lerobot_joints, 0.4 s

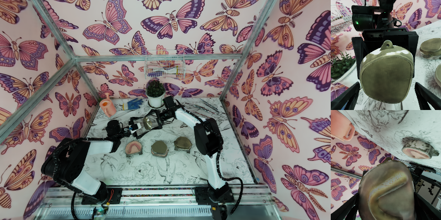R joints 28 124 99 -30 -64 96, 371 60 163, -21 91 -36, -80 -37 -47, 89. L joints -13 98 34 53 49 39, 361 90 153, 46 -88 -11, -79 -35 -50, 95. Camera -49 -48 798, 64 0 -77, -1 -100 -1
{"right_j1.pos": 28.1, "right_j2.pos": 124.5, "right_j3.pos": 98.9, "right_j4.pos": -30.5, "right_j5.pos": -63.8, "right_j6.pos": 96.4, "right_grip.pos": 93, "left_j1.pos": -12.9, "left_j2.pos": 97.8, "left_j3.pos": 33.8, "left_j4.pos": 53.0, "left_j5.pos": 48.9, "left_j6.pos": 39.1, "left_grip.pos": 99}

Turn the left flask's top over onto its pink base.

{"right_j1.pos": 28.1, "right_j2.pos": 124.5, "right_j3.pos": 99.0, "right_j4.pos": -30.5, "right_j5.pos": -63.8, "right_j6.pos": 96.4, "right_grip.pos": 63, "left_j1.pos": -13.0, "left_j2.pos": 97.3, "left_j3.pos": 34.1, "left_j4.pos": 52.8, "left_j5.pos": 48.6, "left_j6.pos": 38.7, "left_grip.pos": 100}
